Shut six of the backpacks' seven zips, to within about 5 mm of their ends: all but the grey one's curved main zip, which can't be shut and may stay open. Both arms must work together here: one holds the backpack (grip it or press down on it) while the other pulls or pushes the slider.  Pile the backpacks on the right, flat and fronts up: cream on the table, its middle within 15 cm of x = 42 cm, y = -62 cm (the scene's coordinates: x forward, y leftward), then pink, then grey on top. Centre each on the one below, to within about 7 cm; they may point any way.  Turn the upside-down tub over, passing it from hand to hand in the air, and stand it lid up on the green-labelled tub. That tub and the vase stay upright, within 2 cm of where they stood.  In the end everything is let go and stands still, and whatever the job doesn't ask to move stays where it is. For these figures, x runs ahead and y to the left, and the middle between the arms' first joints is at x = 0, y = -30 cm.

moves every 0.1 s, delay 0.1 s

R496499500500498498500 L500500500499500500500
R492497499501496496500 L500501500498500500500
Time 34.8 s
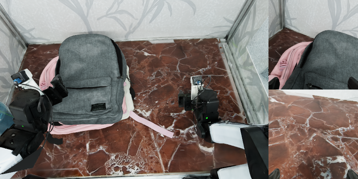C561 R560682345503550587599490502093 L419638334482532593592473527093

R482493497502492491500 L501502501494499499495
R472490495504488487500 L502502502491499498495
R465486493506485483500 L503501503488499497492
R465483491507484480500 L504500502486498496494
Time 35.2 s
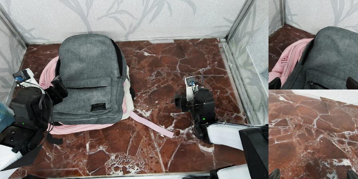C561 R552681343497549587597481514093 L419639335482539590592474530087

R466480491509485479500 L504504501483498496491
R466478490510485479500 L503507499481498496494
R468479488511485479500 L503510498480498496491
R469480487511485479500 L503511496480498496494
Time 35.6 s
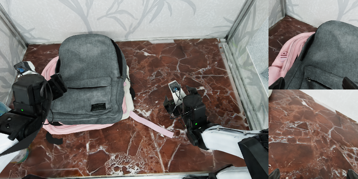C561 R541677339489544589587461530093 L421639337482553583590475535076

R469479484512485479495 L502511496480498496491
R469478483513486479495 L502510495480497496494
R469480481515486480500 L501509495480497496491
R470481480515487480500 L500509495479497496494
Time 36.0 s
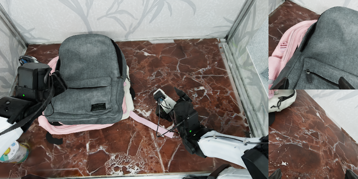C561 R530673333480537591571442540089 L423641338484568572589478540065

R470484479516487481500 L499509494479497496491
R470483480516487482500 L499510494479496496494
R470484480517487482500 L500510493479496496491
R469488481517487482500 L500509492479497497494
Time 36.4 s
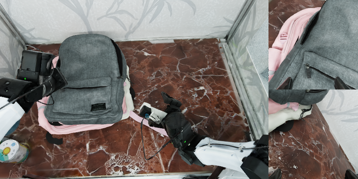C561 R519670326470530590551425542089 L424643340486580558587482546055

R468493480517487482500 L499509492479497497491
R468496480517488482500 L499508491479497497494
R468496479518488483495 L499509491478496497491
R467496478518488484495 L499509490478496497494
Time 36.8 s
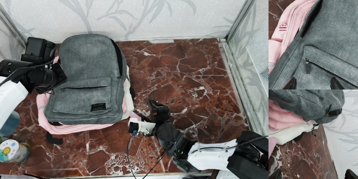C561 R508672319459525588527411538087 L425645341488589543586487550044

R470496476519488486500 L499508490478496497491
R474495476518490488500 L498508488480497497494
R481493481516492492500 L497506488483497498500
R487491483514494495500 L497505487485497498500
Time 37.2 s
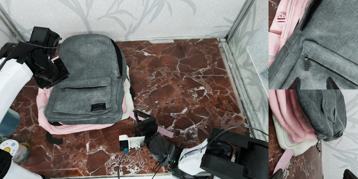C561 R499674310449520584507404527084 L426647342491596528584492553036

R491492486512496496500 L497504488488498499500
R492493486511496497500 L497503490489498499500
R494494488509497497500 L497503490491498500500
R496495491508498498500 L496502492492498500500
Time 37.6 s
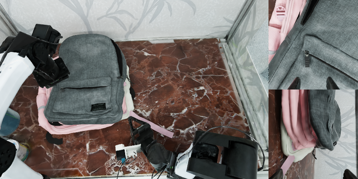C561 R496674306445515582500402518084 L426648342493597521584494554036

R497495492506499499500 L496502492493498500500
R497496493505499499500 L496502493493498500495
R497497492505499499500 L496502494493498500495
R497498492505498499500 L496502495493498500500
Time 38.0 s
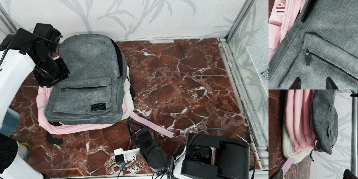C561 R495674304443512581498401513084 L426648341494598518584496554031

R498499493504499499500 L496501495495498500500
R500497495503499500500 L498501495496499500500
R501495497 L499500496
R501496499 L499500497
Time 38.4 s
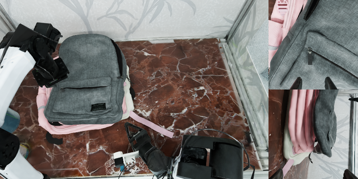C561 R494674302442511580496401511084 L425648340494599514583498555031

R501497499
R500497499
R501497499
R501498499
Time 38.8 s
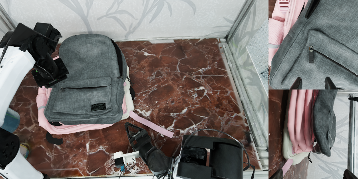C561 R494674302442510581496401510084 L425648340494599513583498556031

hold
hold
hold
hold
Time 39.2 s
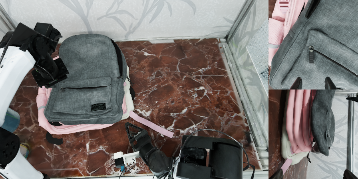C561 R494673302442510581497400509084 L425648340494599512583498556031

hold
L500507500
L500515500
L499524499
L499527499
L500521502503499500500
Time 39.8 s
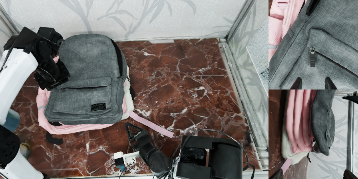C561 R494673302442510581497400509084 L425655338493599509583501556031

L501514503505499500500
L501506504505500500500
L500503503505500500500
L500502502505500500500
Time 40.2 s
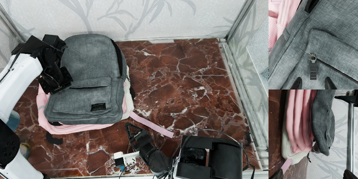C561 R494673302442510581497400509084 L425660339493599509582500557031

L500504500504500500500
L500504499504500500500
L500501500504500500500
L500500500504500500500
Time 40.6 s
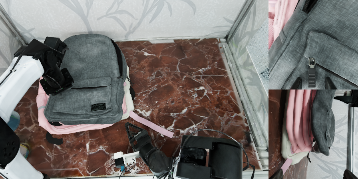C561 R494673302442510581497400509084 L425663339493599510582500557031

L500502500503500500500
L500502499
L499502498
L499501497
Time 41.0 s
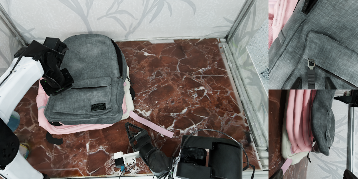C561 R494673302442510581497400509084 L425664340493599511582499557031

L499501497
L500501497501501500495
L500501497501501500495
L500501497501501500492
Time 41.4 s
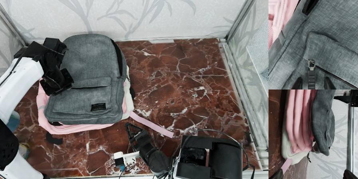C561 R494673302442510581497400509084 L424664339493599512582499557027

L501500498501501500492
L502500499500501500492
L503500500500501499492
L503501499500501499492
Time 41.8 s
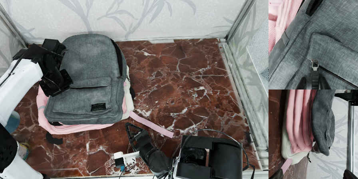C561 R494673302442510581497400509084 L424664339491599513582500557016

L502500500500501499493
L502501499499500499494
L502501498499500500495
L501501498499500500495
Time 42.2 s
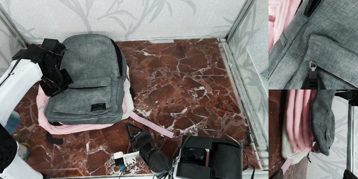C561 R494673302442510581497400509084 L424663340493599514582498557009

L500501498499500500495
L500501498499500500495
L500501498499500501506
hold
hold
